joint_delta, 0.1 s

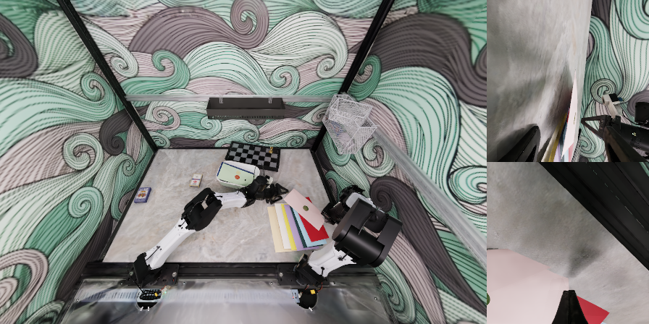R joints -41 97 55 -46 -3 9, 220 -478 28, 6 3 -100, -75 -66 -7, 0. L joints -51 154 109 22 28 -80, 356 -281 39, 13 -94 -32, 6 -32 95, 65. Camera -59 -63 801, 65 0 -76, 0 -100 0

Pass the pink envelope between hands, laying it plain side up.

R493523473554499458500 L483564627414480488501
